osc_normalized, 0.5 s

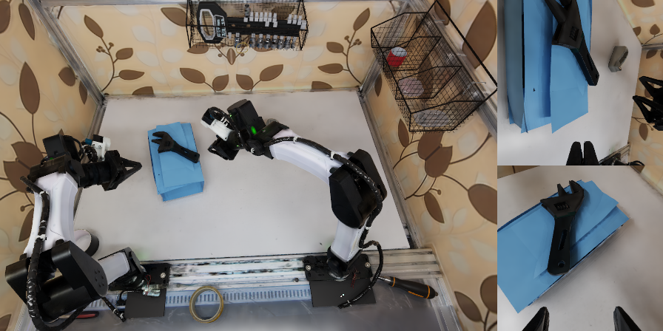R 355 53 179, 37 68 -64, 88 -48 0, 48. L 270 276 199, 50 -61 -61, 20 -61 77, 0. Camera -140 -21 875, 51 -3 -86, -5 -100 1

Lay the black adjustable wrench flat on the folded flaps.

[0.000, 0.000, 0.000, 0.000, 0.000, 0.000, -0.03, 0.001, -0.002, 0.000, 0.000, 0.000, 0.000, 1.00]
